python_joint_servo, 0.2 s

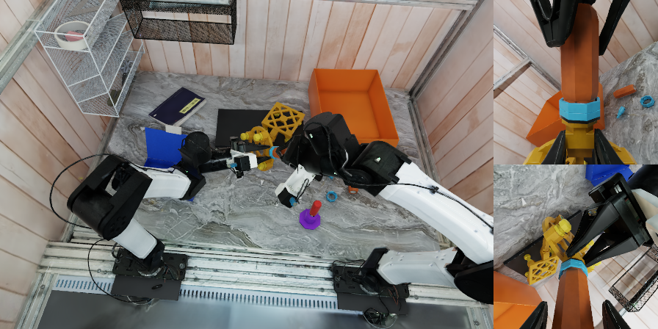R joints 54 70 73 -47 7 -115, 225 -45 274, 52 50 -69, 9 77 63, 48. L joints -30 87 29 60 45 40, 266 7 218, 25 -97 3, -72 -20 -67, 22. Camera -186 33 894, 52 3 -85, 7 -100 1
right.servo_j([0.935, 1.218, 1.266, -0.813, 0.122, -2.000])
right.gripper.move(0.048)
left.servo_j([-0.523, 1.523, 0.511, 1.054, 0.781, 0.695])
left.gripper.move(0.022)

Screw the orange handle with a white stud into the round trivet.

right.servo_j([0.928, 1.219, 1.267, -0.818, 0.113, -1.968])
left.gripper.move(0.000)
